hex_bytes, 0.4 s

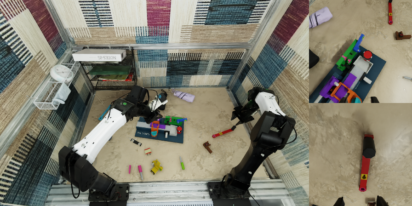R 487 751 462, -18 98 -1, 38 6 -92, 37. L 16 603 417, 66 69 29, 42 -2 -91, 24. Camera 863, -1 78 63, 100 1 0

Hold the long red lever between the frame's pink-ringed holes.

80781087D7B77BD81C937800800800800800800B9C
